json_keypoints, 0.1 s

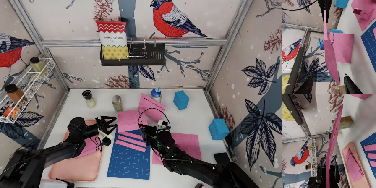R 297 -35 201, 74 65 -15, -17 -4 -98, 2. L 322 110 189, 50 -86 -12, -20 2 -98, 55. Camera -86 -64 875, 67 4 -74, 4 -100 -2
{"right": {"points": [208.2, -112.7, 219.2, 299.4, -34.3, 211.7, 295.5, -35.1, 189.7]}, "left": {"points": [261.7, 212.3, 203.4, 314.6, 110.4, 152.5, 329.6, 109.0, 225.8]}}

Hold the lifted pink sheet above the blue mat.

{"right": {"points": [206.1, -116.5, 225.1, 298.6, -39.5, 223.0, 295.9, -39.3, 203.2]}, "left": {"points": [262.9, 214.0, 212.8, 316.3, 109.5, 167.6, 326.5, 109.5, 241.9]}}
